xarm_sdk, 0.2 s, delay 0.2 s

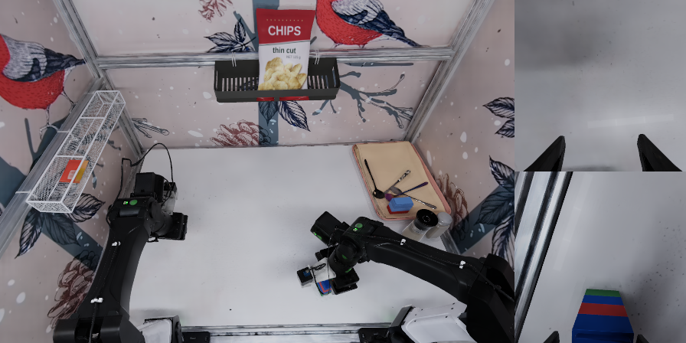R 148 -130 78, -7 15 -99, 95 31 -2, 68. L 264 309 169, 33 -3 -95, -9 -100 0, 64. Camera -121 61 885, 64 0 -77, -2 -100 -2
right.set_servo_cartesian([147.7, -130.3, 78.1, -178.7, -9.3, 107.8])
right.set_gripper_position(641)
left.set_servo_cartesian([264.0, 308.8, 169.0, -179.8, -19.0, -5.3])
left.set_gripper_position(607)

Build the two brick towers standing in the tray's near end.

right.set_servo_cartesian([150.4, -128.5, 79.1, -179.2, -9.6, 107.0])
right.set_gripper_position(176)
left.set_servo_cartesian([263.8, 309.0, 168.7, -179.8, -19.0, -5.2])
left.set_gripper_position(615)
